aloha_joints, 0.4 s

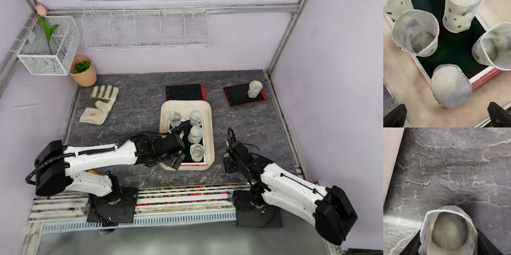R joints 42 48 16 -32 13 21, 165 -204 33, 46 13 -88, 28 -96 1, 60. L joints -66 72 47 -41 -19 -32, 161 67 116, 42 -22 -88, -50 -87 -2, 91. Camera -171 -7 916, 50 -1 -87, 2 -100 2
[-1.152, 1.256, 0.823, -0.720, -0.333, -0.552, 0.99, 0.732, 0.835, 0.279, -0.551, 0.226, 0.374, 0.66]

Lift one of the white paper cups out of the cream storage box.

[-1.154, 1.251, 0.820, -0.699, -0.329, -0.546, 1.00, 0.732, 0.835, 0.279, -0.551, 0.223, 0.374, 0.62]
